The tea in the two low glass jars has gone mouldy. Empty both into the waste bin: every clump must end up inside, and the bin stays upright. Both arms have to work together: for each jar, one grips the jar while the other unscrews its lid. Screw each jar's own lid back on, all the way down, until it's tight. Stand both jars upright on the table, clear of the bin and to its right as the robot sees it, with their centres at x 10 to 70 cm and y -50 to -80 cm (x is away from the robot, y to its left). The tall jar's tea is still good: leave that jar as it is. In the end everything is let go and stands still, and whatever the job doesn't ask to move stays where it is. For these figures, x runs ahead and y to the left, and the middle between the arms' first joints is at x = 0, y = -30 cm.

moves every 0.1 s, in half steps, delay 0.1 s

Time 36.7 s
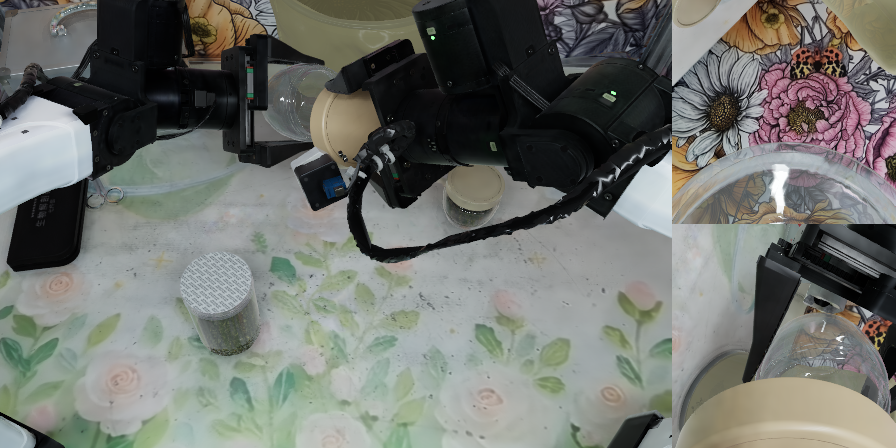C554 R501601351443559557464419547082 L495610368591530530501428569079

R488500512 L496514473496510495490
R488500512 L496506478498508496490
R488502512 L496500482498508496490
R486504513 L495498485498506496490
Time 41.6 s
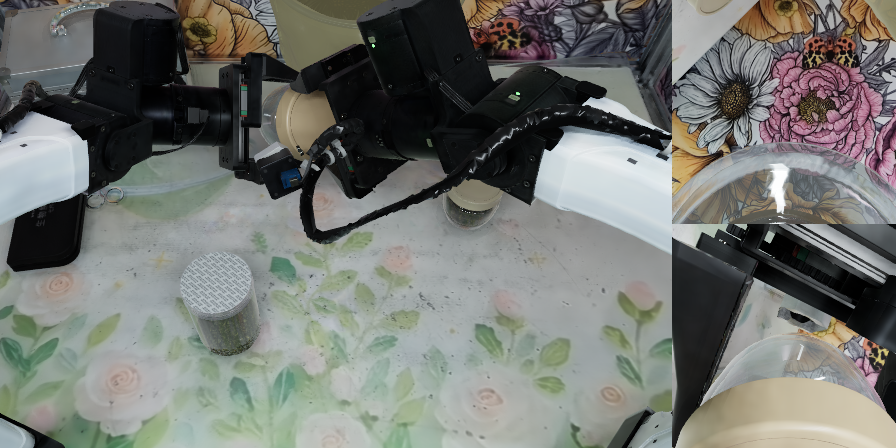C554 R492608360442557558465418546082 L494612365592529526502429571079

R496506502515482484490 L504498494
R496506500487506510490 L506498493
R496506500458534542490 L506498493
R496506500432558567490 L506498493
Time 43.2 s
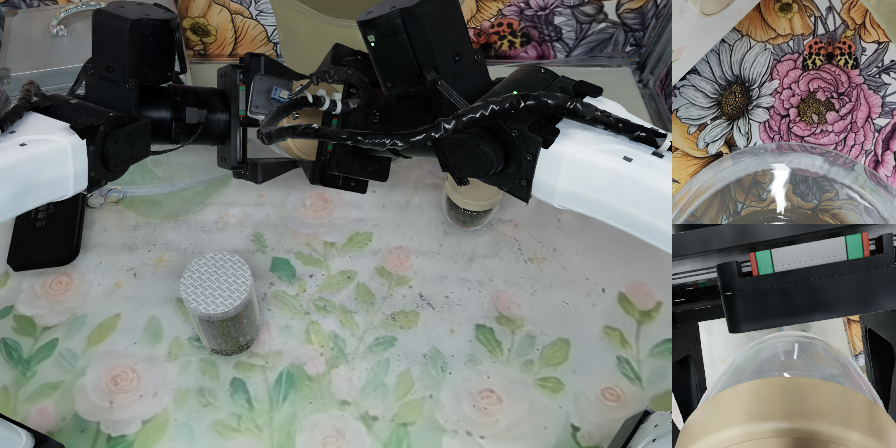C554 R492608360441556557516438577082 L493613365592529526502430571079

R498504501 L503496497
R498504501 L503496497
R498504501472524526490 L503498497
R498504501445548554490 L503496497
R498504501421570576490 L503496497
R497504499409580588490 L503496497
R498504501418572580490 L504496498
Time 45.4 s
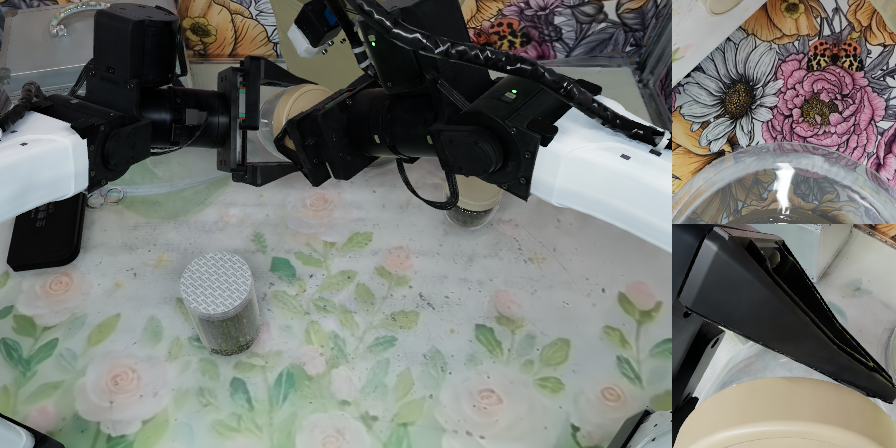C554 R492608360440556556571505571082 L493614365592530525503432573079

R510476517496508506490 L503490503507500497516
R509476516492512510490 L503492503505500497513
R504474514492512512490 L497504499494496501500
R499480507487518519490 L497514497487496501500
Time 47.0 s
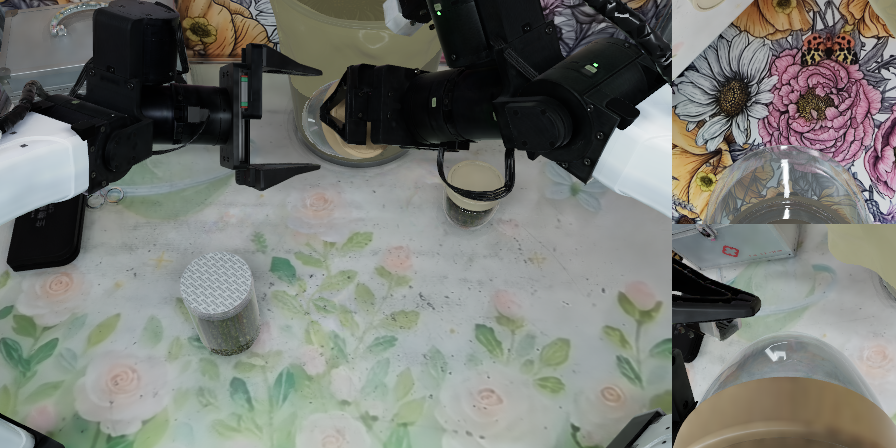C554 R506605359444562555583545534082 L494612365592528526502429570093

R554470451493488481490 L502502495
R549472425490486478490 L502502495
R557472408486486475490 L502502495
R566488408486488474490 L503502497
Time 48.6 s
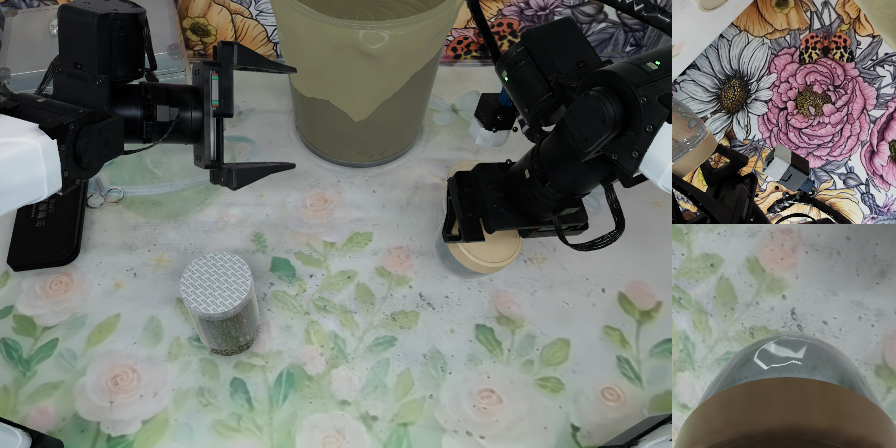C554 R538629339475595520596520521082 L487610363593528526502428570093

R572552465484488474490 L435486477
R557538467485488478490 L450490481
R560536477483486477490 L450488472
R565538483482484475490 L443486471
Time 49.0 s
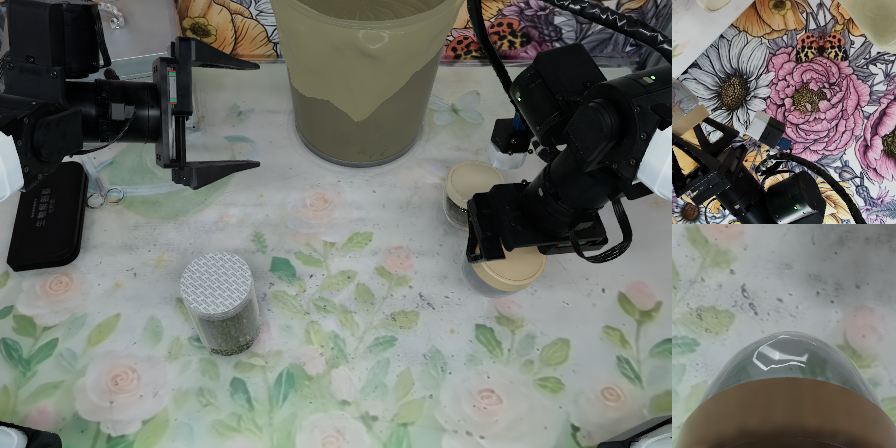C554 R546636338483598514597514520082 L478608362592528527501428570093

R579548486477486473490 L427480470
R566536481480486476490 L444478475
R555538481484484479490 L475478479502506499500
R546540481485482483490 L496482482502508499500
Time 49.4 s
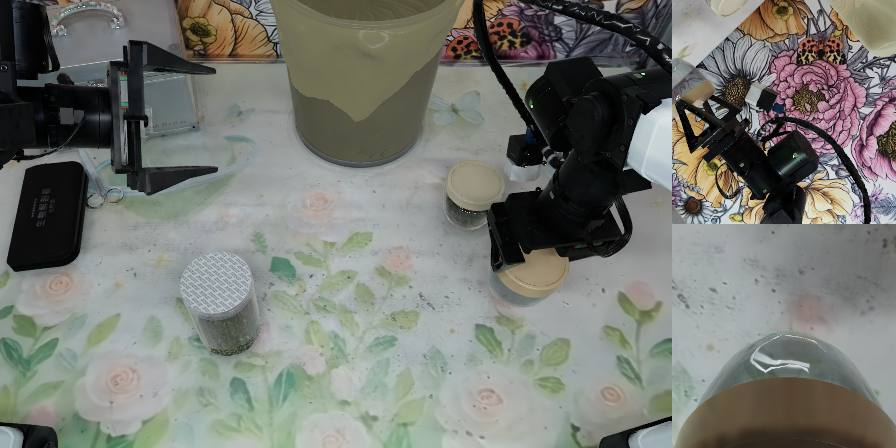C554 R555644340492600506598507518082 L467607359592529527501430571093

R541538479486484484490 L503484488502506499500
R530536479488486488490 L501480493
R519530478494486492490 L501480497
R513526476495486494490 L501480497
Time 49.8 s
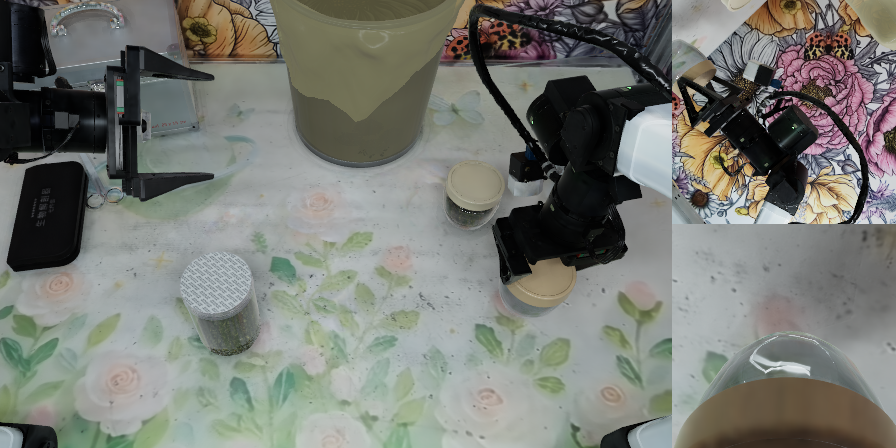C554 R559651341497600501598503520082 L467607358592529525503430572093

R511524475493488494490 L502482499
R510518478493490494490 L501490497
R510514478493490494490 L499496498
R511512475493490494490
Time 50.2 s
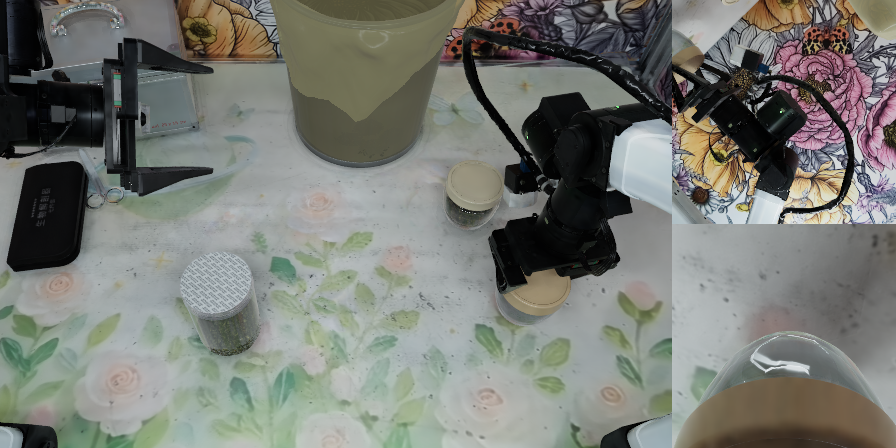C554 R559657341497600502598503521082 L467605357593528525503429571093

R511510475493490494490
R510510473493490494490
R510510473491490495490
R510504473491490495490
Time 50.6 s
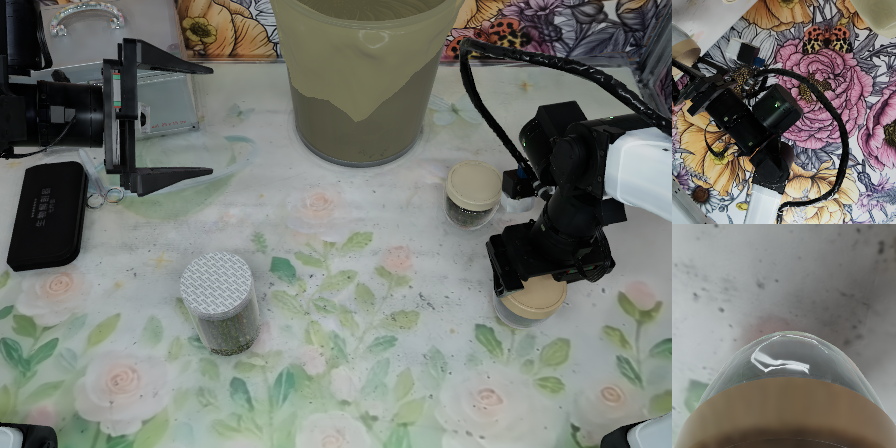C554 R559659341497600502598503521082 L467605357593528525503429571093

R510498473491490495490
R512496473490490493490
R512496473492490493490
R510496473491490495490
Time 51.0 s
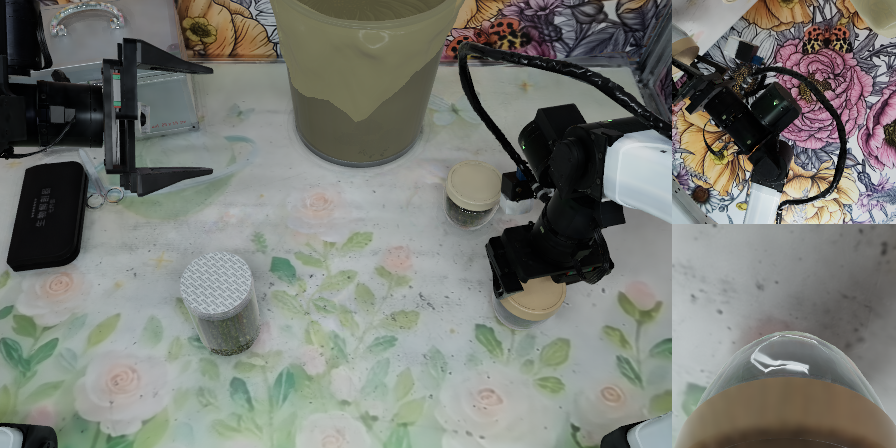C554 R559660341497600502598503522082 L467605357593528525503429571093

R509496476493492494490
R507496477494496496490
R505496482
R502496490
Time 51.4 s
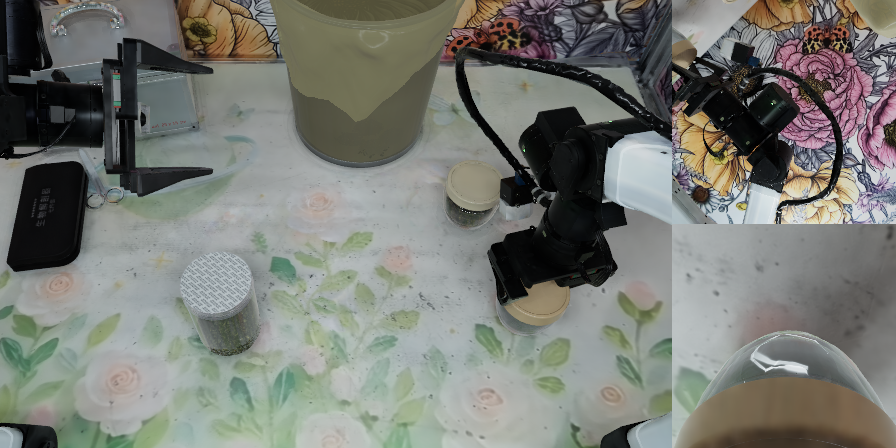C554 R560660339498600500597502525082 L467605357593528525503429571093

R499496498
R498496505
R496496506
R496496506
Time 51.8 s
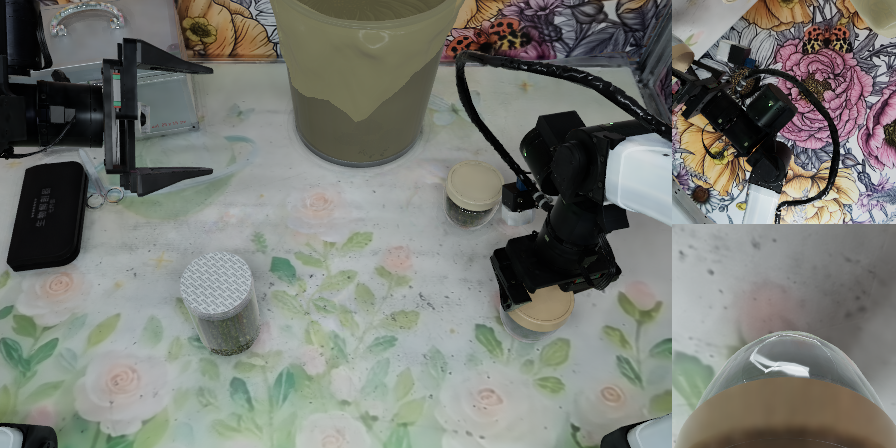C554 R560660337499600498597501525082 L467605357593528525503429571093

R496496506
R498496505
R498498505
R498498505
R498498505
R498498505
R500498504502500499514
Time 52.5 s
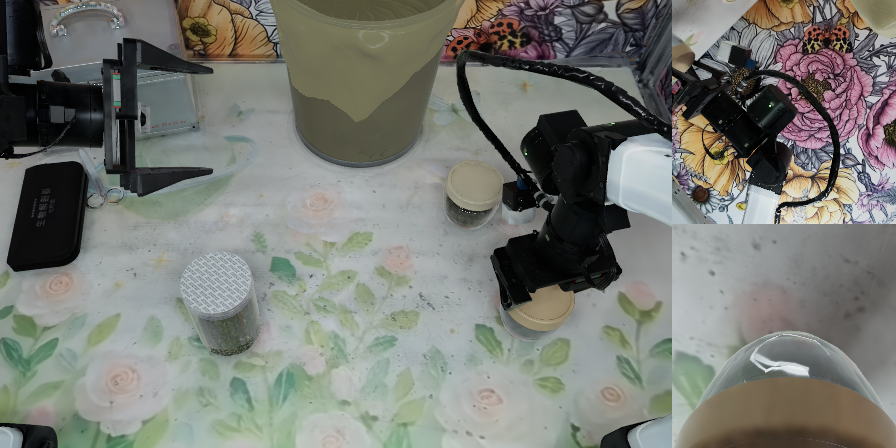C554 R560660337499600498597501525082 L467605357593528525503429571093

R500498504502500499513
R500498504500500500511
hold
hold
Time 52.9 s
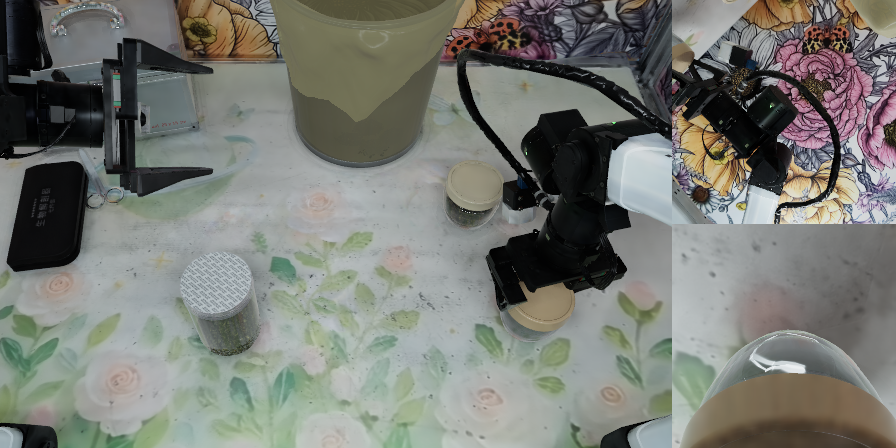C554 R560659338499600499597501525093 L467605357593528525503429571093

hold
R501504497
R501504497
R499474498
R499444498
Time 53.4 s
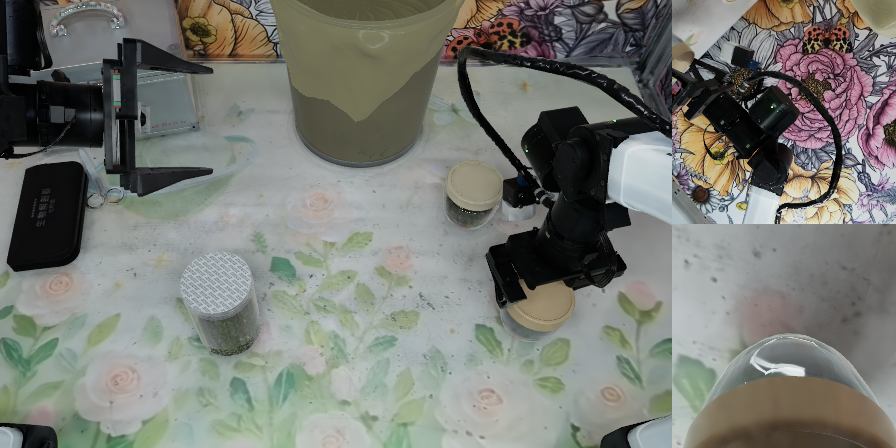C554 R560659338499600500597501525093 L467605357593528525503429571093

R490420535505500502500
R483414563510500502500
R478432572510502502500
R479458569505502502500
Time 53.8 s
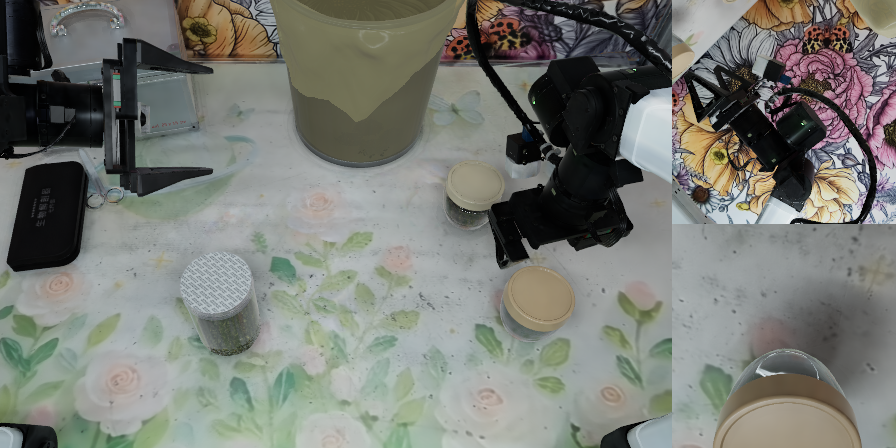C554 R558645347497600507597501525093 L467605357593528525503429571093

R478472558503502501500
R484484536
R481490544503500501500
R477496555505500502500
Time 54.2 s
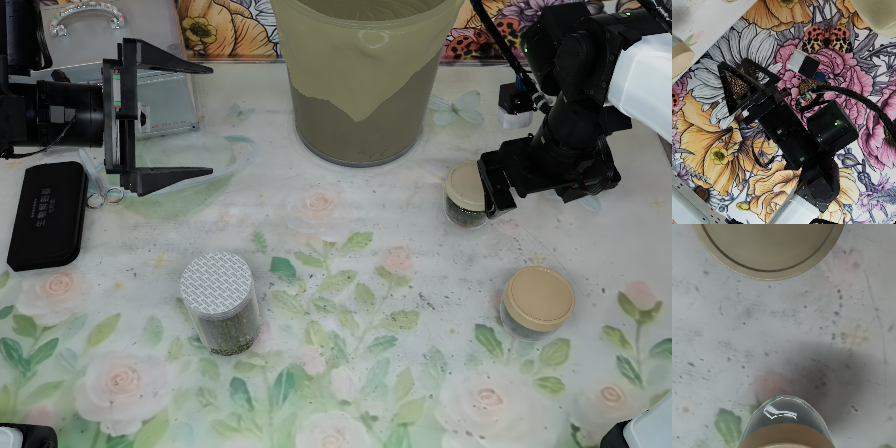C554 R556639358496599512597501524093 L467605357593528525503429570093

R473498570508500503500
R477502555507500501500
R481516544508500503500
R484528536507500501500
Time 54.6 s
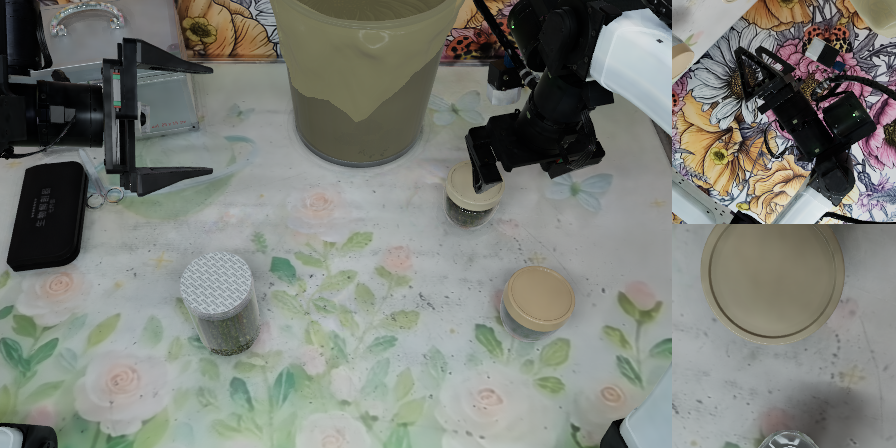C554 R553638367495599515597501523093 L467605357593528525503429570093

R484534536508498503500
R485538534507498501500
R486538526
R488536521
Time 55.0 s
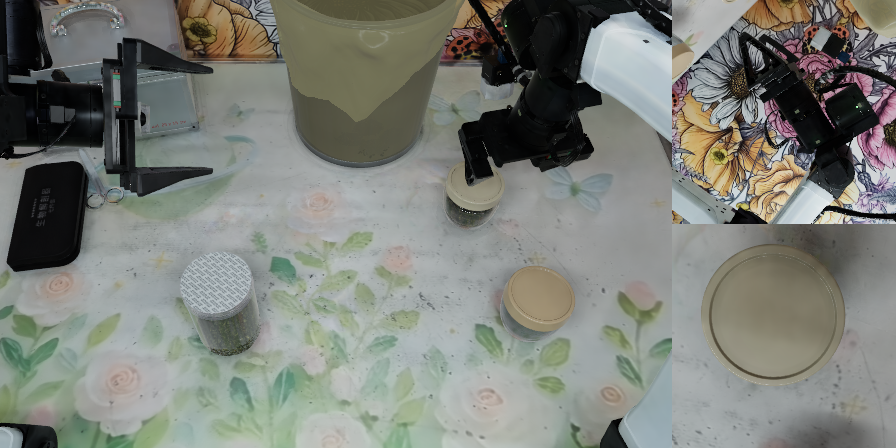C554 R552641371495598520597501523093 L467605357593528525503429570093

R488534517503498501500
R489532514
R489532514
R490532516503500501500
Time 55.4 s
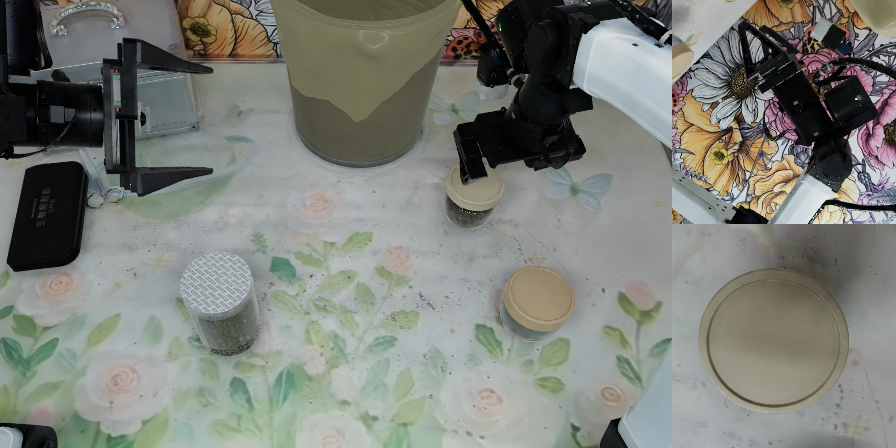C554 R551643374494597521597501523093 L467605357593528525503429570093

R490530511
R492524506
R491520504
R492520502
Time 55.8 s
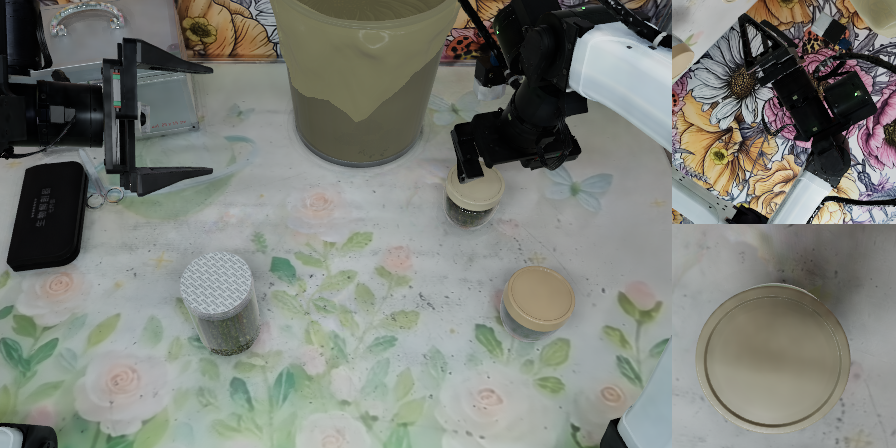C554 R551645375494597523597501523093 L467605357593528525503429570093

R493520499
R493520499
R495518498
R496512500
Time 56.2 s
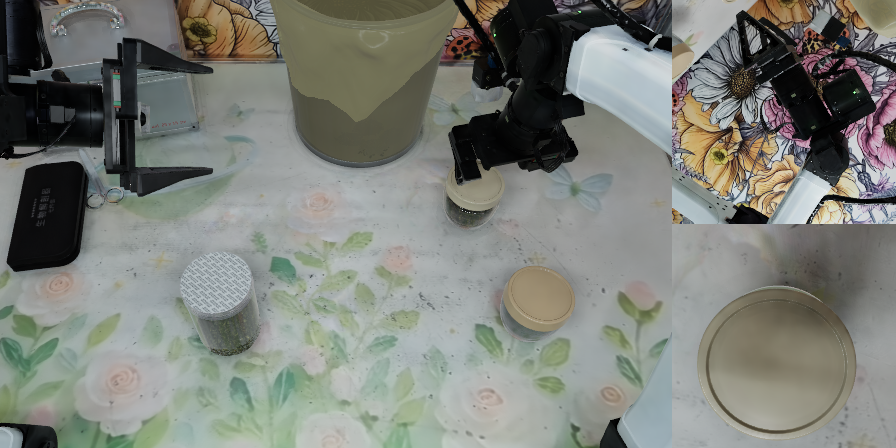C554 R550646375494597523597501523093 L467605357593528525503429570093

R498504501
hold
hold
hold
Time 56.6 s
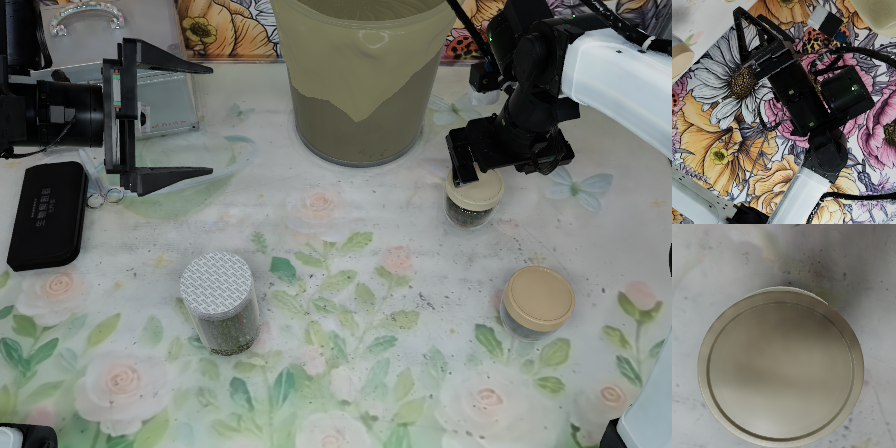C554 R550647376494597522597501523093 L467605357593528525503429570093

hold
R499524498
R497548497
R497560497
R495556504
R495532513
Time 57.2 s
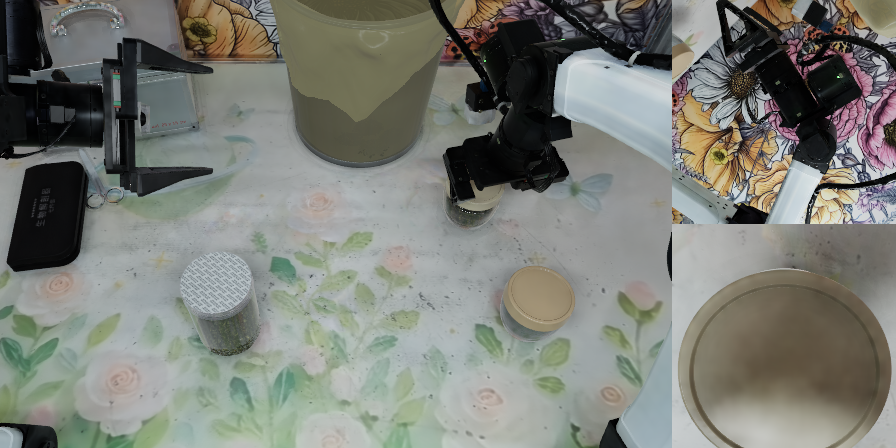C554 R550655373494598520597501523093 L467605357593528525503429570093

R494520525
R493512532
R493512532
R493504532
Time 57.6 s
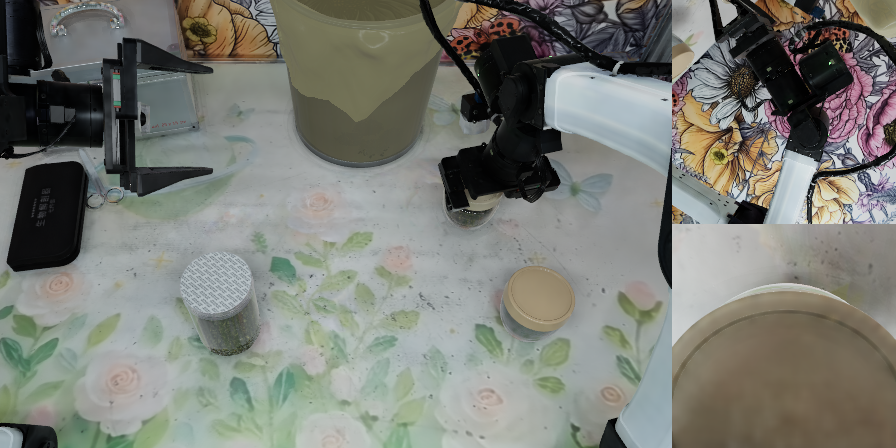C554 R549660375494598520597501523093 L467605357593528525503429570093

R492490535
R493484536507500501500
R492486535
R494490529
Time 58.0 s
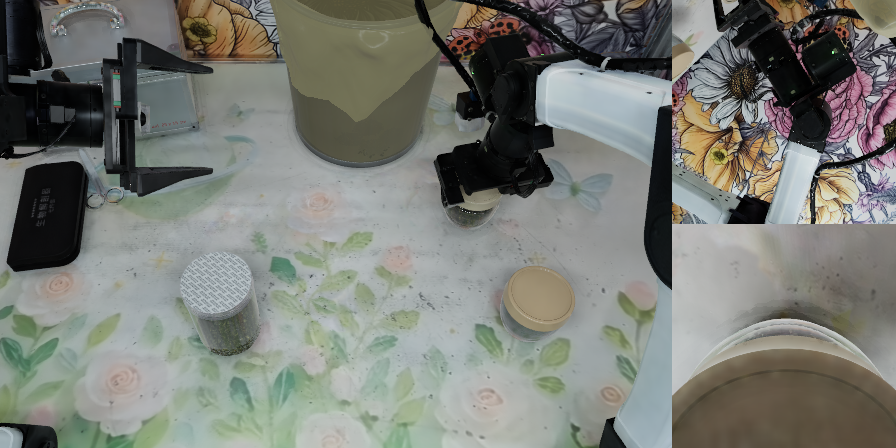C554 R549661379494598521597501523093 L467605357593528525503429570093

R495492522
R496490515
R496490511
R497490508
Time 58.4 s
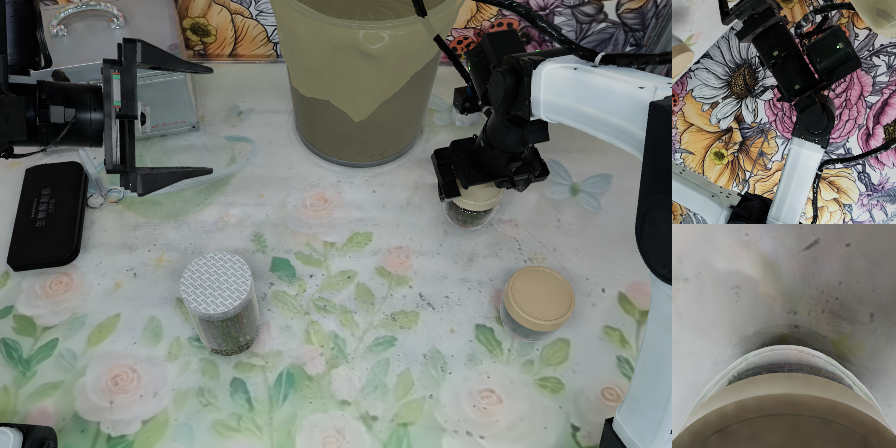C554 R548661381494598521597501523093 L467605357593528525503429570093

R497490508
R498492505
R499496503
hold
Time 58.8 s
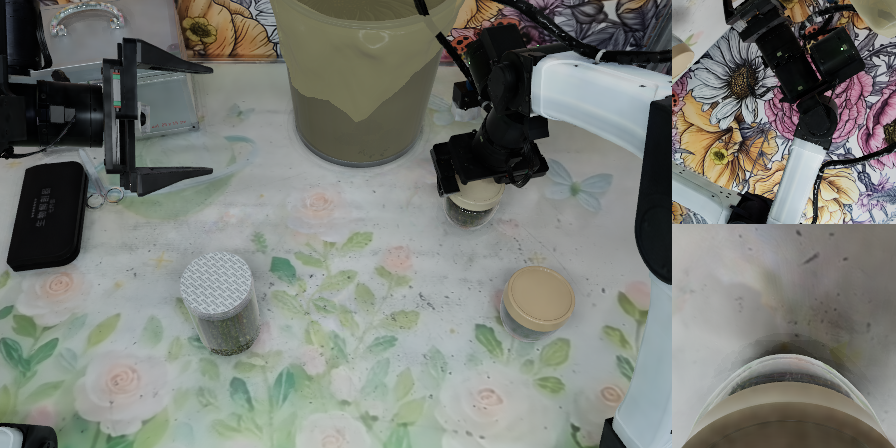C554 R548660382494597523597501523093 L467605357593528525503429570093

hold
hold
hold
hold
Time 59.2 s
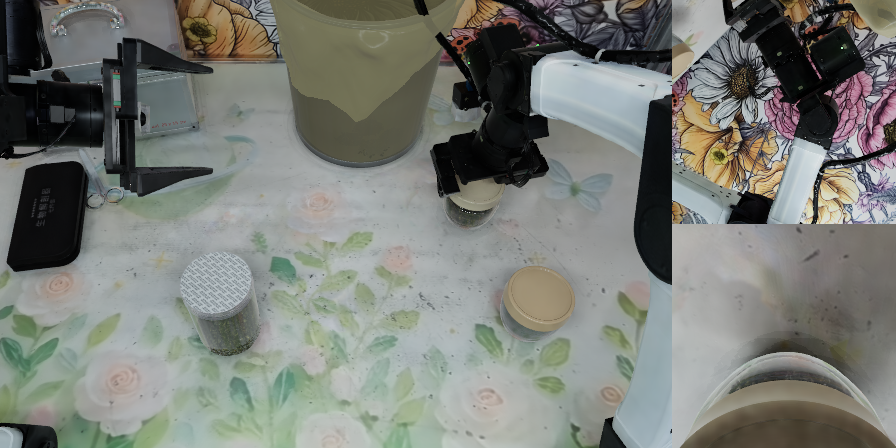C554 R548660382494597522597501523093 L467605357593528525503429570093

hold
R500498500500500500468
R500498500500500500467
R500498500500500500482
R500498500500500500484
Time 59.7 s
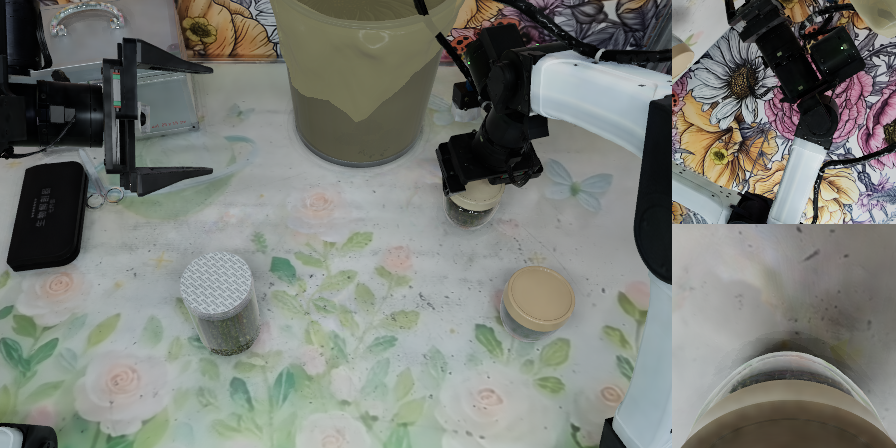C554 R548660382494597522597501523078 L467605357593528525503429570093

R500500500500500500484
R500500500500500500484
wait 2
R498472496
R497444493
R480422472515492509490
R464410451529486515490
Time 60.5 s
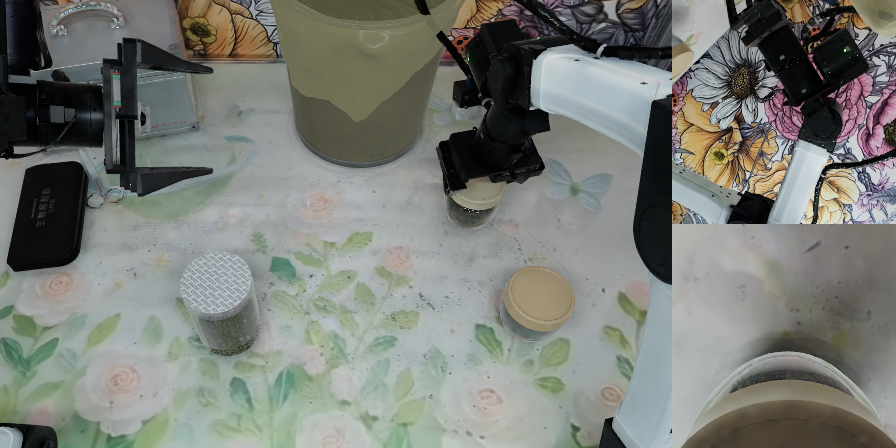C554 R547658381494598520597501524078 L467605357593528525503429570093

R449404429540480521490
R436394433549476526490
R422396455554476532490
R415402469554476532490
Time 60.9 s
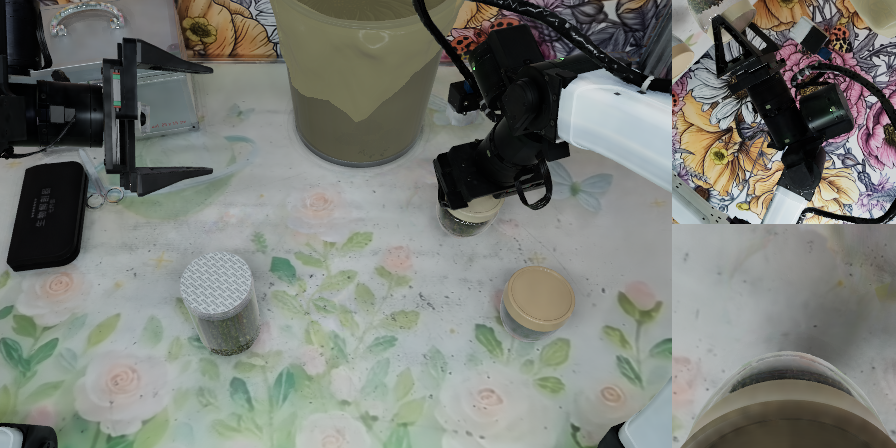C554 R541647368486594532594503533078 L467605357593528525503429570093

R409404478554476532490
R402400483555478534490
R399392487558478535490
R398386490559480537490
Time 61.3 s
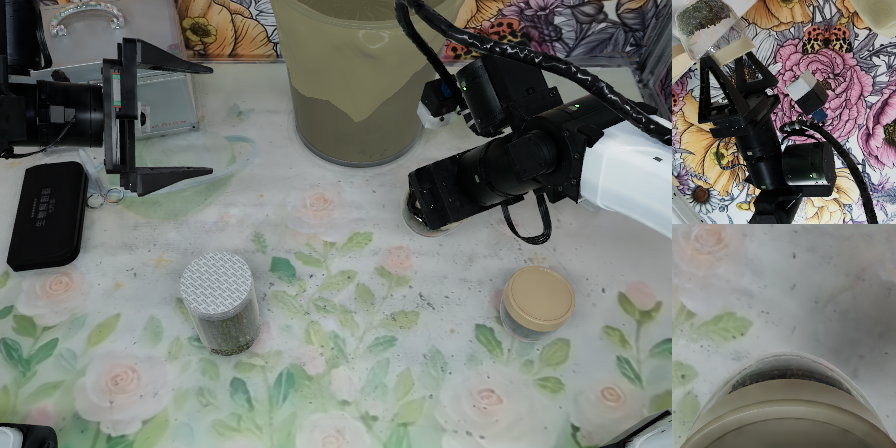C554 R528637359470584546588506547078 L467605357593528525503429570093

R400384498559480537490
R401382504560482539490
R400380517560484540490
R397376525562484540490
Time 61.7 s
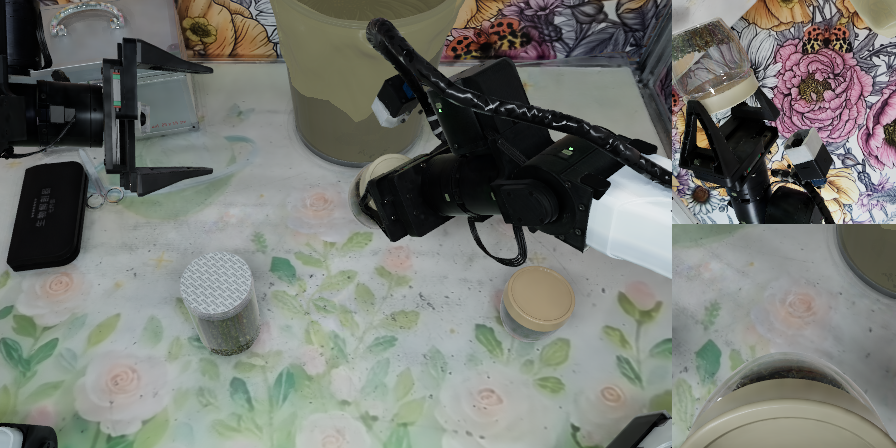C554 R512627354453569555580506560078 L467605357593528525503429570093

R393370536564484543490
R389368542564482543490
R422392540552488536490
R453406533541494527490
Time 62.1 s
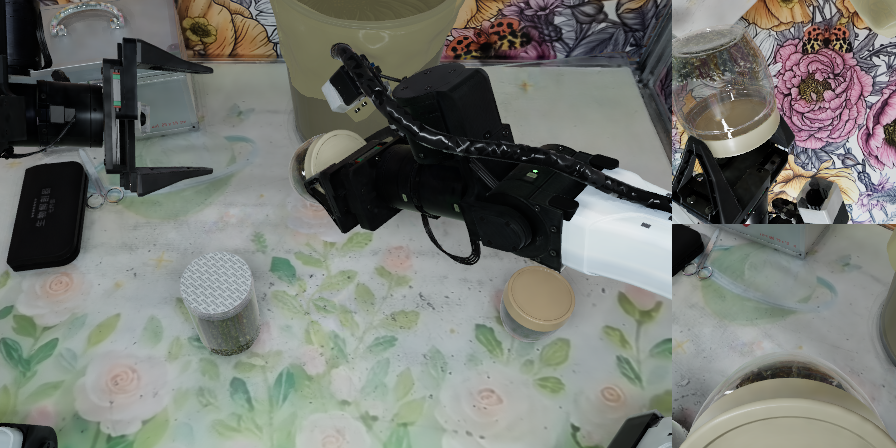C554 R497620356440552560572504569078 L467605357593528525503429570093

R479408525534498526490
R487412519531500523490
R488418517527500521490
R491424515524500520490
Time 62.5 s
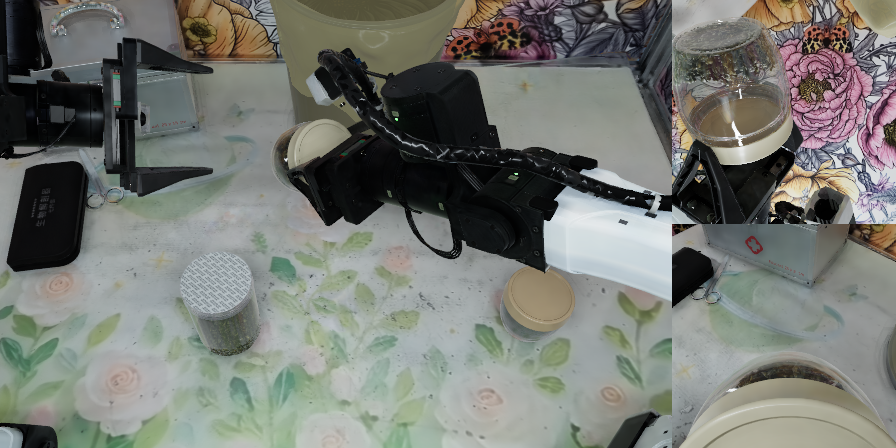C554 R494617358437547562571502571078 L467605357593528525503429570093

R491428513524500520490
R492432512522500519490
R495440509518500516490
R498454505512502512490
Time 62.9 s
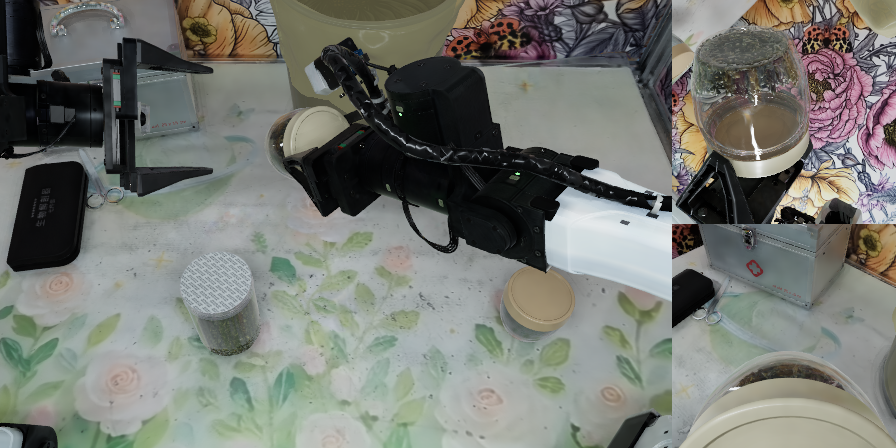C554 R493613359435540564570501571078 L467605357593528525503429570093

R500472504508502507490
R500488504
hold
hold
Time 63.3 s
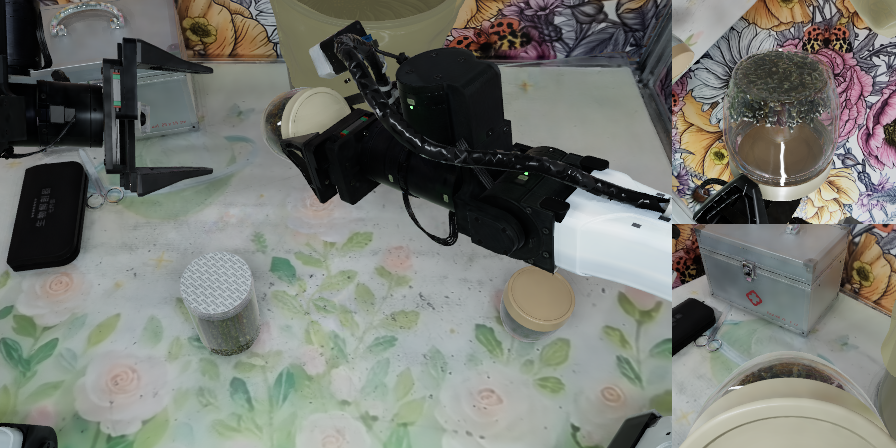C554 R493608360434534567571500571078 L467605357593528525503429570093

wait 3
R500504500
R500506500
R500506500
R500506500
R500506500
R500506500 L526512512
R500506500 L549524526
R500506500 L561534531
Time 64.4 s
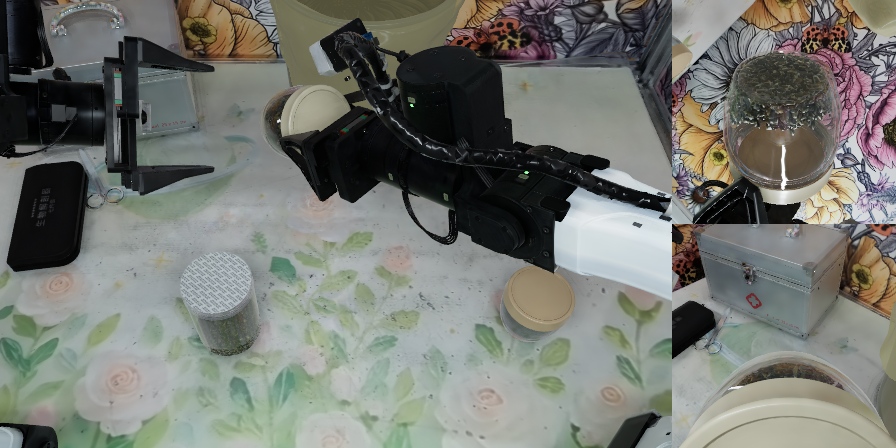C554 R493607360434534567571500570078 L469604358593528525503428569093

R500506500 L564552543
R500506500 L563558550494492501500
R500506500 L560552549496492500500
R500506500 L560540539497492499500
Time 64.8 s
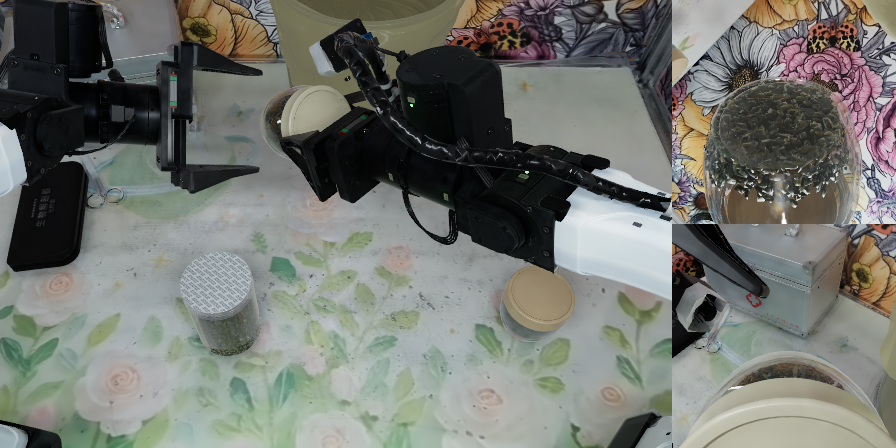C554 R493607360434534567571500570078 L480609362593528522505428570093

R500504500 L554528530500492500500
R500504500 L550524523500494500500
L541518512498494501500
L530514508496494502500
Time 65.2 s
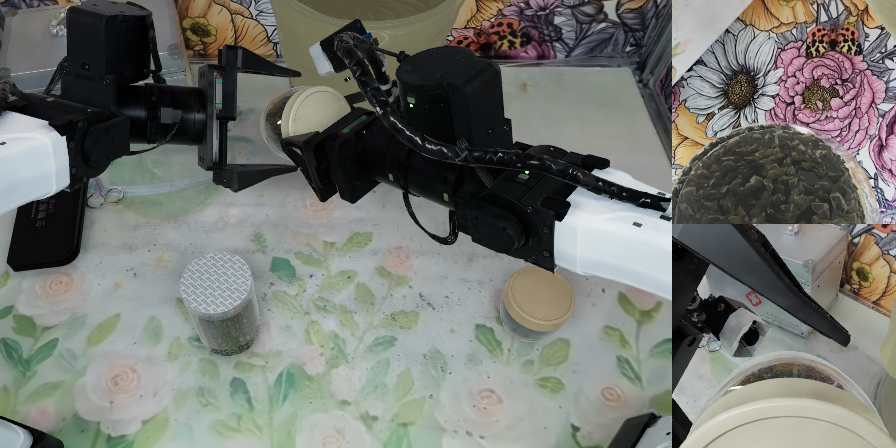C554 R493608360434534567571500570078 L489612364594527523504428569093

L524506504496494502500
L519504502496494502500
L519502502498494501500
L514500502
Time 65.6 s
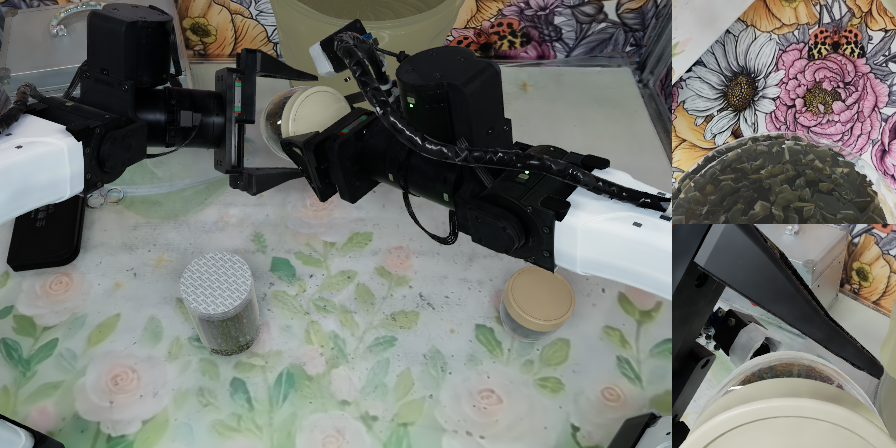C554 R493608360434534567571500570078 L493612363593528523504429570093

L511498504
L505500506
L503500505500496500467
L503500505500498500467
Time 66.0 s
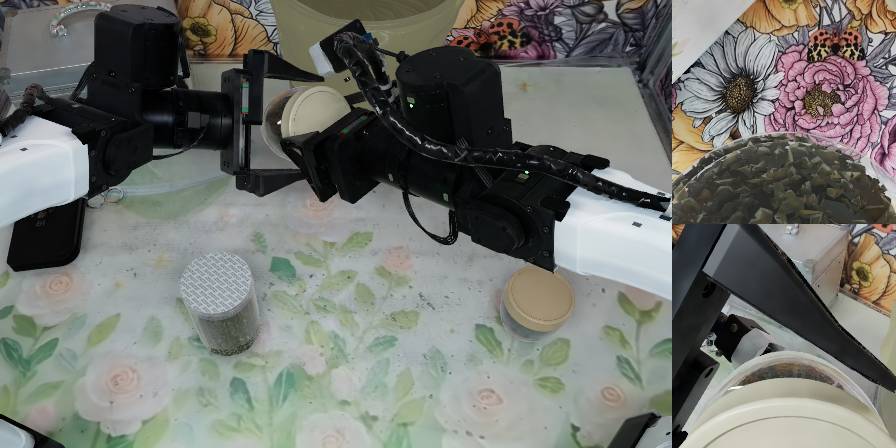C554 R493608360434534567571500570078 L494612363593529524504429570086

L503500505500498500482
L502500504500498500483
L502500504502498499483
L502500504
L502500504
R500502500500500500517 L502500504
R500502500500498500517
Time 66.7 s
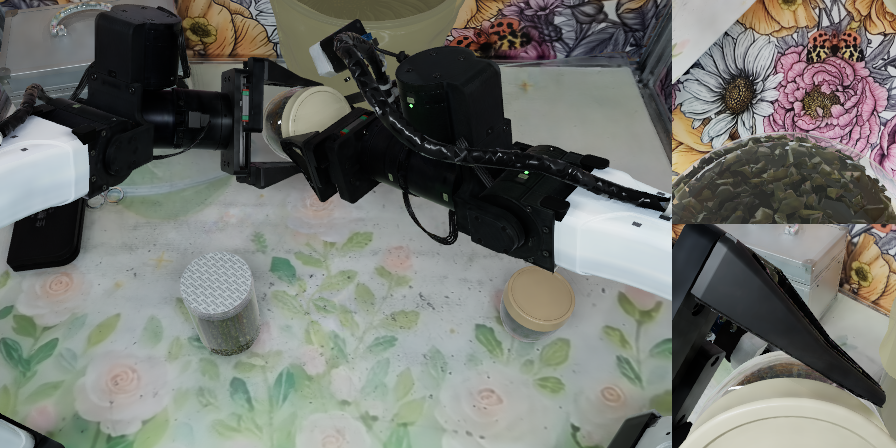C554 R493608360434534567571500570079 L494612363593529524503429570079

R500502500500498500514
R501510497
R501512497
R501512497
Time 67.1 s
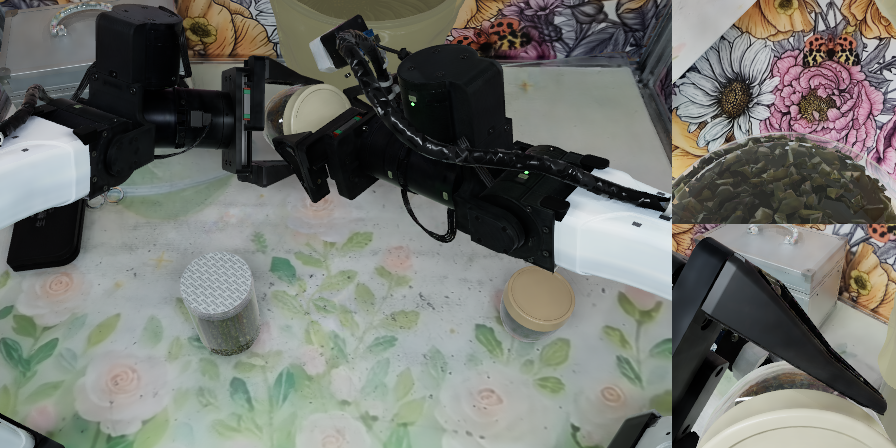C554 R492606360433532567571500570094 L495612364592529526502429570079

R501512497
R501512497
R505512496485500487500
R508510494477500478500
